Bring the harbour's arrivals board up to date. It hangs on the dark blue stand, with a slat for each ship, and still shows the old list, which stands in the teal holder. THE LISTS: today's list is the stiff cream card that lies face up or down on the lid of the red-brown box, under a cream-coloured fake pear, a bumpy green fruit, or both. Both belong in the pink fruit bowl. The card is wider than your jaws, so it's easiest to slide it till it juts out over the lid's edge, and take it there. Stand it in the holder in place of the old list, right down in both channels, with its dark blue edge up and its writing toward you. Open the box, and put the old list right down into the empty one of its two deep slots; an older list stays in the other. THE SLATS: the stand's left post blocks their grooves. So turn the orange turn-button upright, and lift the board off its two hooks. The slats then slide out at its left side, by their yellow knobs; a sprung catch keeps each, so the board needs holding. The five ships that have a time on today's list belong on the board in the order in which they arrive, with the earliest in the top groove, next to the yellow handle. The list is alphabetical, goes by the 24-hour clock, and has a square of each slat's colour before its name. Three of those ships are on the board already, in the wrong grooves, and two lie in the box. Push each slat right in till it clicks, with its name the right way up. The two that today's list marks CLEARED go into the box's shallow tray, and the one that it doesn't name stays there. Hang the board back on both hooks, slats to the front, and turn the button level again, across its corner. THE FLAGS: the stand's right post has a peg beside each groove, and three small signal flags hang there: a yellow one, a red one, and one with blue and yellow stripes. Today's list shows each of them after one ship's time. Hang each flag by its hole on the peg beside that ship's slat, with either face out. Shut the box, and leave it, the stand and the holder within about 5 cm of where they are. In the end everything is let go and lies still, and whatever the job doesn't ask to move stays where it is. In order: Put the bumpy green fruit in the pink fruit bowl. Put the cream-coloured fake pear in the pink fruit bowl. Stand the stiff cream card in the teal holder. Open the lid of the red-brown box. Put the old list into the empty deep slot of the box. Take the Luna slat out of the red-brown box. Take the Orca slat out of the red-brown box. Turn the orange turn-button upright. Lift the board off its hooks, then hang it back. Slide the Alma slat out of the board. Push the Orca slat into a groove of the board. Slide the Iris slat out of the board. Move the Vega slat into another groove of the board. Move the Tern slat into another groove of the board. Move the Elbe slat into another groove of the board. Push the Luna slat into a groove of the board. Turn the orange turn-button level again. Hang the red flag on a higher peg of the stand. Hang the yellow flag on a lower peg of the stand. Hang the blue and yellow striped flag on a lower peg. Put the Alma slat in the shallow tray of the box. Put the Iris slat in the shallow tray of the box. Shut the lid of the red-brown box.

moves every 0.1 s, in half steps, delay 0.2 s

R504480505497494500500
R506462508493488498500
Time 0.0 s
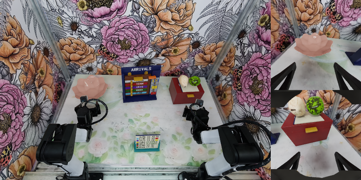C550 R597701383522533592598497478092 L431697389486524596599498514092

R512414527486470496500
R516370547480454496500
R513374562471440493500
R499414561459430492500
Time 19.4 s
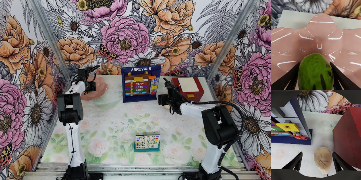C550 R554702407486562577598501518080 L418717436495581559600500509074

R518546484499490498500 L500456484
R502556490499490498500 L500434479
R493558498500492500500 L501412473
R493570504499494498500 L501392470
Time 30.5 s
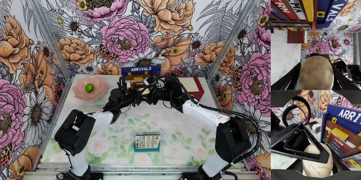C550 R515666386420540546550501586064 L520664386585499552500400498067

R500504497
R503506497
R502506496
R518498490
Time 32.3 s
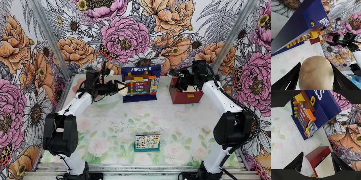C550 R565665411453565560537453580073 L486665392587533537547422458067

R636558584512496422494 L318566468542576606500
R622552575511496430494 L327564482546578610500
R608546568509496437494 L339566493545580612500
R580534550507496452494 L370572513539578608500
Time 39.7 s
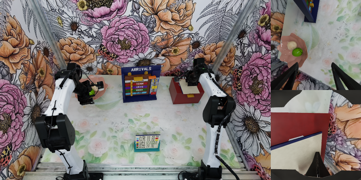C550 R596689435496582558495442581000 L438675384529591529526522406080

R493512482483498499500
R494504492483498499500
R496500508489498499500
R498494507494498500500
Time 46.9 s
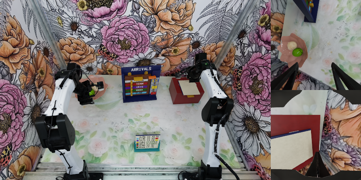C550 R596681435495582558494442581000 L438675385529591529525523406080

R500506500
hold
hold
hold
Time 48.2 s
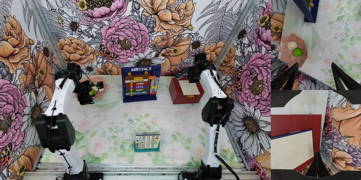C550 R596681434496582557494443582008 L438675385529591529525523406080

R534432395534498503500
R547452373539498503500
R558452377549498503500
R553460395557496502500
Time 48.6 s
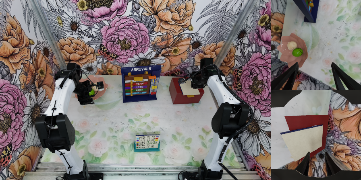C550 R598675415496580560496440580039 L438675385529591529525523406080

R543466408561492501500
R526482454568490500500
R515494487572488499500
R507504518578488499500
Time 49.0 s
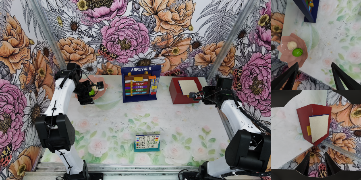C550 R607674392497565576500424565039 L438675385529591529525523406080

R506502529581490500500
R507490533587492500500
R510482533589496500500
R509472526580496498500
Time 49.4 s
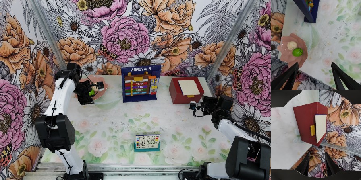C550 R608684389494541591501409542039 L438675385529591529525523406080

R507460518574496498500
R506444510559498495500
R504436505545498494500
R503440500532498494500
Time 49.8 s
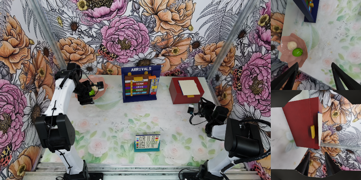C550 R609691392492516598503401516039 L438675385529591529525523406080

R503468497519498497500
R503490497507500499500
R505500496
R503506497
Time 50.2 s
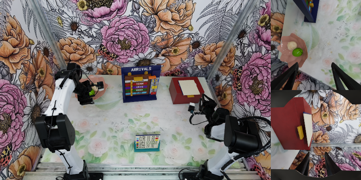C550 R609682393492501600500400501039 L438675385529591529525523406080

R503510497
R502510499
R502508499
hold
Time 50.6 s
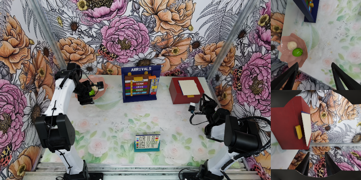C550 R610682393492499600500400499039 L438675385529591529525523406080

hold
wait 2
R498514507
R495526512
R494542521
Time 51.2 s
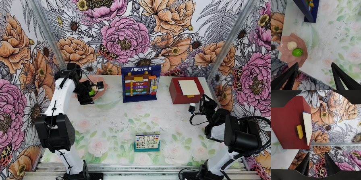C550 R610683393492500600500400500039 L438675385529591529525523406080

R495542528
R494518539507500496500
R496490548513502494500
R500468552516502494500
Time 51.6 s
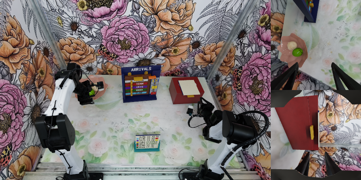C550 R609694394491506599502400506039 L438675385529591529525523406080

R500470552513504494500
R499480545507504496500
R498486541506504498500
R499492535
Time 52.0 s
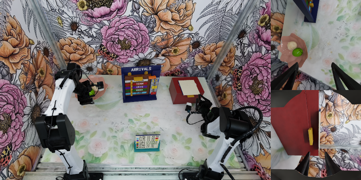C550 R609693400491502600501400502039 L438675385529591529525523406080

R500496534
R501496526
R500496518
R499498511
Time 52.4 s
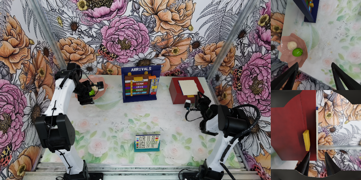C550 R609691405492499600500400499039 L438675385529591529525523406080

R499498511
R499498511
R498498510
R500500506
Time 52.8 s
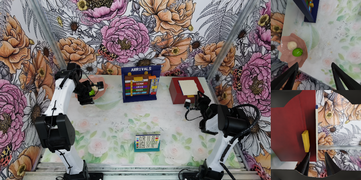C550 R609691406492500600500400500039 L438675385529591529525523406080

hold
hold
hold
hold
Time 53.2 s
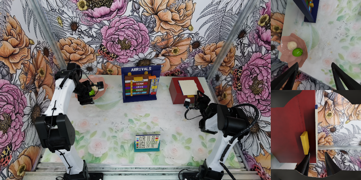C550 R609691407493500600500400500039 L438675385529591529525523406080

hold
R500498500500498500461
R500498500500498500461
R500498500500498500482
hold
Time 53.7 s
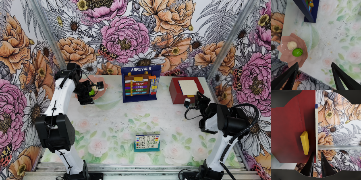C550 R609691407493500600500400500010 L438675385529591529525523406080

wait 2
R502484496
R504470492
R497454487
R490438482
R471418472503494497498 L520494502509508495466
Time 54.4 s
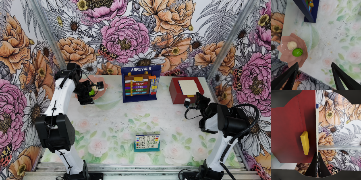C550 R609691407493501600501400501003 L438675385529591529525523406080

R456414461502492499498 L538488502519516492466
R422410448500482500498 L579474501541534483480
R394410440497472500498 L612454505563552475500
R366428441494448500498 L641440512578564468500
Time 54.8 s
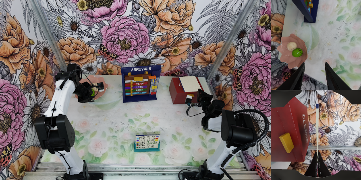C550 R606678404491498600500400498003 L440676384530590531523525406047

R351450445492430499498 L649428521588570465500
R342486456489406499498 L650426528591572462500
R333502464490390498498 L651424527592572464500
R347496468496392498498 L651418524594572462500
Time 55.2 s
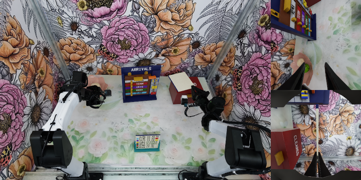C550 R586664397466497594500400497003 L458672383552573545503551414046

R362496465496398498498 L650412517597572463500
R395496463497422500498 L648406511600574460500
R426494466500442500498 L646406505600574460500
R455498472498464501498 L636418503594570462500
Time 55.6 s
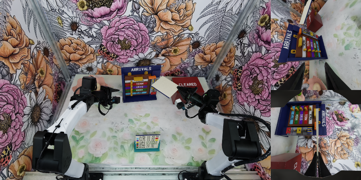C550 R565664396425500566500400500003 L481666385577544546489580441046

R476498481497480500498 L625430496587564466500
R487494488498490501498 L594440491570550472500
R492494494 L568446487556538479500
R493494495 L538450492538524483500
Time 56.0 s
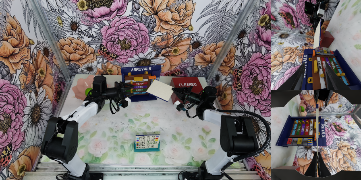C550 R559664394414500552500400500003 L500658388594516531491597477046

R495494497 L520456496527514488500
R495494497 L513472497515508493500
R496494498 L511484501507506496500
R497494500 L510492502
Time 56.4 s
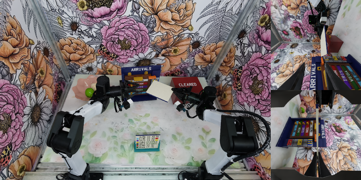C550 R558664393413500550500400501003 L508652386598503519497600499046

R500494500 L511492504
R500494500 L510496502
L507500502
hold
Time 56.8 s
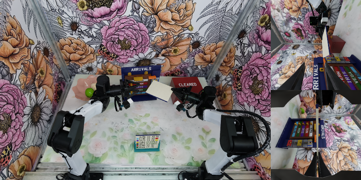C550 R558664393413500549501400501003 L509651386598501517498600502046

hold
hold
hold
hold
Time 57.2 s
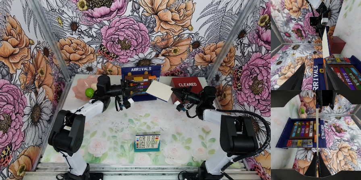C550 R558664393413500549501400501003 L509651386599501517499600502046

hold
L504514502
L510526505
L516544507502498499500
L521558506
L524562506
L524562506
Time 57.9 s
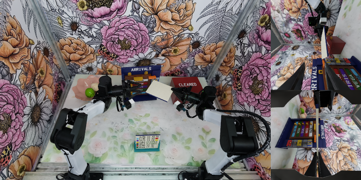C550 R557663393413500549501400501003 L511654387599501515499600503046

L528540508
L531524508500494497500
L535512510500494497500
L537504513502494499500
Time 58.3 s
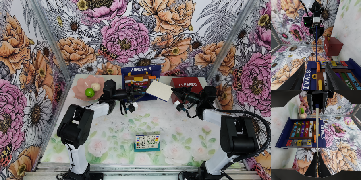C550 R557663393413500549501400501003 L516662387599501514499600502046

L531498515502494499500
L526494515502494499500
L520500514500494500500
L517506514498494501500
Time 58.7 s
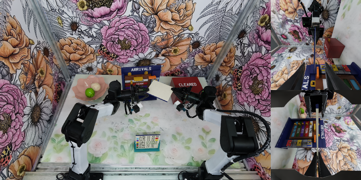C550 R557663393413500549501400501003 L522663388599500514500600503046

L512508511497494500500
L505508509496494501500
L501508510496494501460
L499506508498494501460
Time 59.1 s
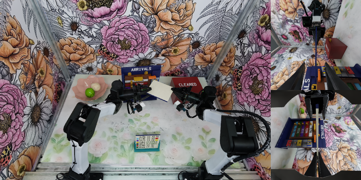C550 R557663393413500549501400501003 L525662388599499514501600504046

L499506508498494501474
L498506507
L498504507
L498504507
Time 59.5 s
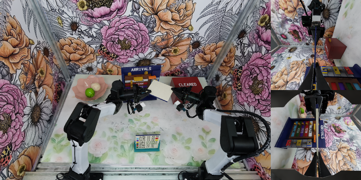C550 R557663393413500549500400500003 L525662389599499514500600503003

L498504507
L498504507
L498504507
L500504506
L498504507
L500504506
L500504506
L500504506
L500504506
L500504506
L498504504
L497502505
L497502505
L497502505
R500502500498500501524 L498502504
R500502500498500501524 L498502504
R499502498502500499517
R502502499505500496500 L503496479497514500498
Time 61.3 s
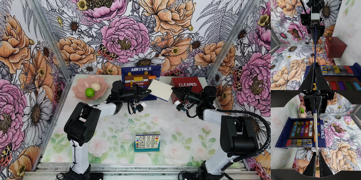C550 R558663393413500550501400502017 L525663391598500520500600504002

R503502500506500495500 L505494472499520498498
R503502500505500496500 L505494472499520498498
R518500493505500496500 L505494472499518498498
R531500487 L503494476499516498498
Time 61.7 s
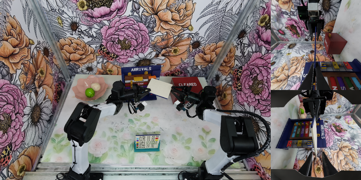C550 R557663393413500549502400503025 L525664392597500524499600504002

R547500475 L503494482499514498498
R564504467 L501494486499510498498
R585510467 L501494492502506499498
R602512471 L499492498
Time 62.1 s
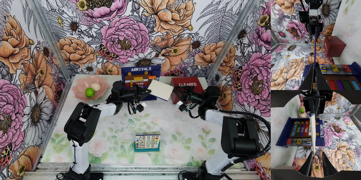C550 R562662391413500550501400500025 L525664390598500518499600502002

R612526484481514518540 L500494503
R610540493463528537540 L498494504
R578564505440544562526 L490496503490492498498
R554570517427556578506 L482496500480488498498
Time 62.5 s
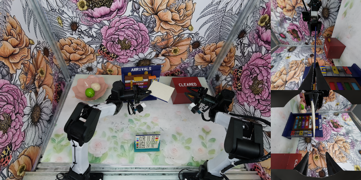C550 R580662388417498556504400502054 L526663389599500516500600502002

R542562528422568584500 L464500491453478498498
R547558536422576587500 L450496482431470496498
R555556540420584589500 L441488477415462496498
R561560538419588590500 L438486476408458494498
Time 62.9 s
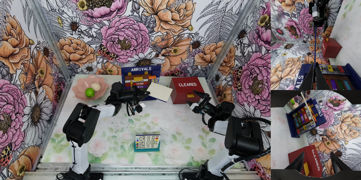C550 R586674388434497575539413531070 L523666388598503520500599488002

R567572535415590591500 L435500479400456496498
R570586530410590592500 L433518480392456497498
R566592522415582582500 L432530479389456499498
R562582521424576575500 L433538473387456499498
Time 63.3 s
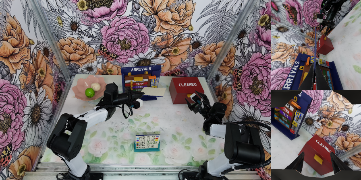C550 R590680392464509593580451536070 L514662383593510534509587451002

R551562514443560556500 L432542466387456499498
R539548506457546542500 L432538463388456498498
R527534498474530525500 L432526463391456498498
R517522499486520514500 L431514462394458498498
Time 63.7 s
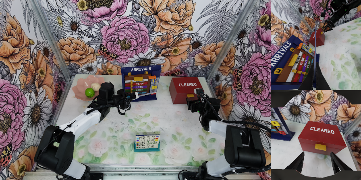C550 R595690394487534593598491517070 L504666379586529543523551418002

R511510501494512508500 L433512458394458498498
R508500504498508504500 L433516449394460498498
R507498505 L434520441394460498498
R505494506 L436522437391462498498
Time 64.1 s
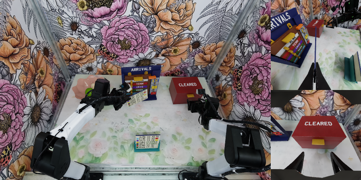C550 R597694393492542590600500509070 L494668376578548541543506410002

R504492507 L444526437395466497498
R502494506 L451526436398470495498
R501496504 L465524438420480495498
L479514442438486495498
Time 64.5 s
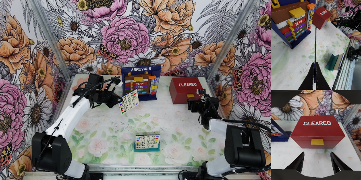C550 R597693394494542590600500506070 L483668371571564531561467428002

L494504453459496495498
L503498463475500495498
L504494473485502495498
L505494478490504495498
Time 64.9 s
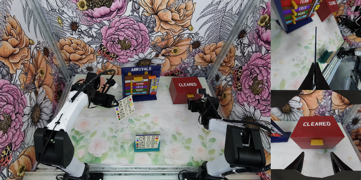C550 R598693394494542590600500506070 L479671366569570519567449446002

L504494480493504495498
L506494482495504497498
L504494486496504498498
L504494489
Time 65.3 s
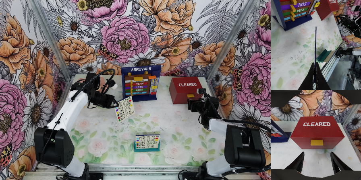C550 R598693394494542591600500506070 L479671364569570517567446448002

L503494495
L503496497
hold
hold
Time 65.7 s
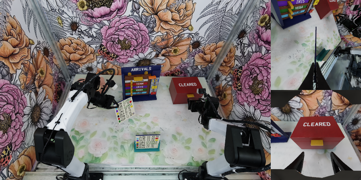C550 R598693394494542591600500506070 L479670363570570515566445450002

hold
hold
R498506513499500498490
R498514525499500498490
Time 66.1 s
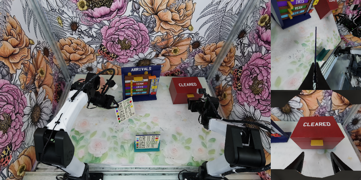C550 R598693394494542591600500506070 L479670363570570515566445449002

R497520542499500498494
R499524551
R501518544
R503510534
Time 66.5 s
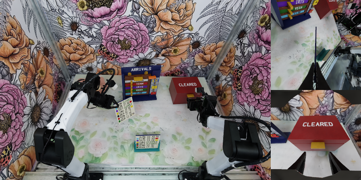C550 R597696399494543590600500507060 L479670363570570515566445449002

R504504523
R503502521
R502502514
R502502506
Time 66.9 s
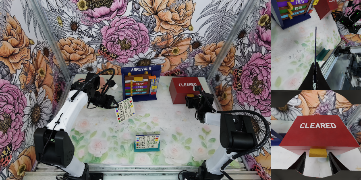C550 R596698404494543590600500507060 L479670363570570515566445449003

hold
R503500500
R503502500
R504502499
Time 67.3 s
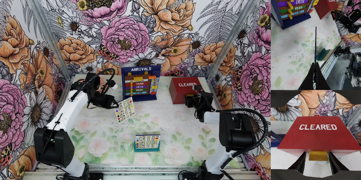C550 R596698406494542590600499507060 L479670363570570515566445449003

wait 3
R502502499500500500495
R502502499500500500495
R502502499500500500495
R502502499499500498495
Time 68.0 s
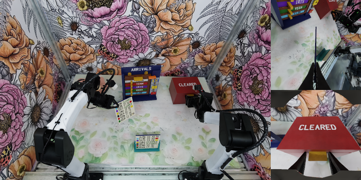C550 R596698406494542590600499506057 L479670363570570515566445449003

R502504499499500498495
R502504499499500498495
R502504499499500498495
R502502499499500498495
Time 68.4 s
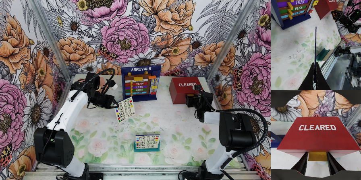C550 R596698406494542591600499506051 L479670363570570515566445448003

R502502499499500498495
R502502499500500500495
R499502498498500501495
R499502498498500501495
